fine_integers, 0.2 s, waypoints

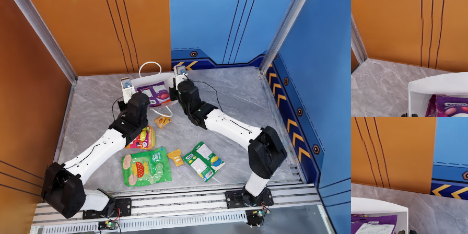R 455 -16 280, 94 25 -24, 24 -97 -4, 3. L 401 184 285, 92 32 -23, 31 -95 -6, 3. Camera -125 19 954, 51 -3 -86, -7 -100 -1
45530,-1575,28004,-23219,-2473,-18143,260,40148,18407,28505,-22714,-3115,-17750,269

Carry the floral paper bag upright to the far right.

43767,-5540,31016,-24529,-1640,-17790,0,40583,14855,30207,-24529,-2565,-17517,0
